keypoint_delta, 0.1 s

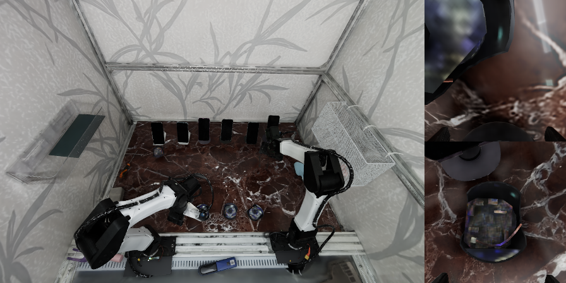R 357 806 576, 22 87 45, 90 0 -44, 80. L -115 830 248, 0 100 1, -35 1 -94, 84. Camera 854, 2 78 63, 100 -3 0

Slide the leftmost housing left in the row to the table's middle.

R500500500504500498496500502 L500500500502500505499500496
